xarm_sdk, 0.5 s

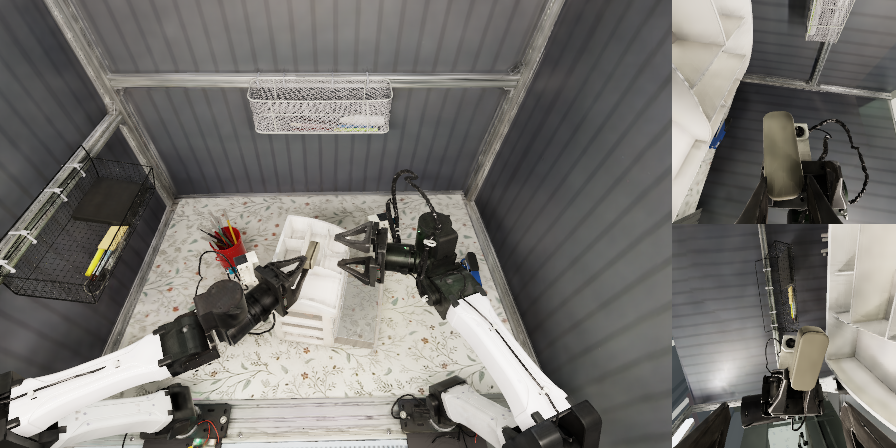R 243 -73 354, 22 97 -10, -12 -7 -99, 76. L 224 12 332, 75 -65 -11, 15 0 99, 28. Camera -118 -56 886, 63 -1 -77, -2 -100 -1
right.set_servo_cartesian([243.2, -73.0, 354.0, -95.5, 6.0, -13.1])
right.set_gripper_position(666)
left.set_servo_cartesian([224.0, 12.4, 332.3, 96.5, 5.5, 49.7])
left.set_gripper_position(247)

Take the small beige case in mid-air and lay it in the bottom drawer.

right.set_gripper_position(662)
left.set_servo_cartesian([225.8, 14.8, 353.2, 93.3, 6.7, 50.2])
left.set_gripper_position(0)
